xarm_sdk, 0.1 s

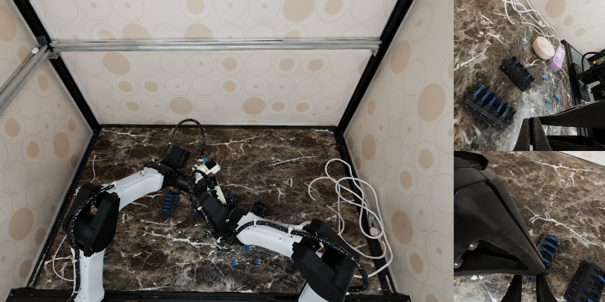R 316 -51 114, 73 6 -68, 21 -97 14, 16. L 337 -45 124, -20 -87 -45, -82 -10 56, 4. Camera -100 -74 929, 62 -1 -79, -2 -100 -1
right.set_servo_cartesian([316.5, -51.0, 113.9, 168.6, -46.5, 20.4])
right.set_gripper_position(142)
left.set_servo_cartesian([337.0, -44.5, 123.9, 128.7, -43.8, -42.0])
left.set_gripper_position(36)

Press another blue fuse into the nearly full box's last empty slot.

right.set_servo_cartesian([316.3, -51.2, 113.8, 168.6, -46.4, 20.4])
right.set_gripper_position(86)
left.set_servo_cartesian([337.0, -44.5, 123.9, 128.9, -44.0, -42.2])
left.set_gripper_position(0)
